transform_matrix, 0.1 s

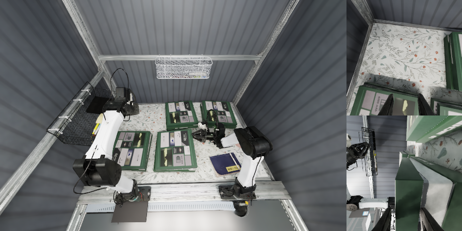R 336 -81 92, 11 99 -10, 6 -11 -99, 37. L 428 326 275, 63 11 -77, 16 -99 0, 29. Camera -46 68 798, 63 0 -78, -1 -100 -1
right matrix: 0.993 0.059 0.105 0.336 -0.098 -0.111 0.989 -0.081 0.070 -0.992 -0.105 0.092; gripper: 0.037
left matrix: 0.758 0.162 0.631 0.428 0.122 -0.987 0.107 0.326 0.640 -0.004 -0.768 0.275; gripper: 0.029

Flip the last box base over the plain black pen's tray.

right matrix: 0.994 0.023 0.103 0.337 -0.100 -0.120 0.988 -0.087 0.035 -0.992 -0.117 0.088; gripper: 0.045
left matrix: 0.757 0.162 0.633 0.428 0.122 -0.987 0.107 0.326 0.642 -0.004 -0.767 0.275; gripper: 0.030
